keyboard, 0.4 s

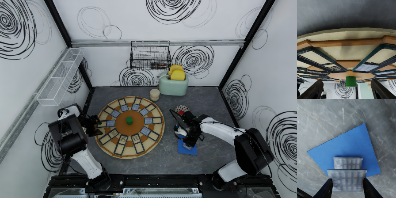R 253 831 343, 0 100 0, 56 0 83, 51. L -318 809 425, 48 87 13, -30 2 95, 74. Camera 885, 0 77 64, 100 0 0

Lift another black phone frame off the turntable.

R> x5 L> d5 r2 s35 q10
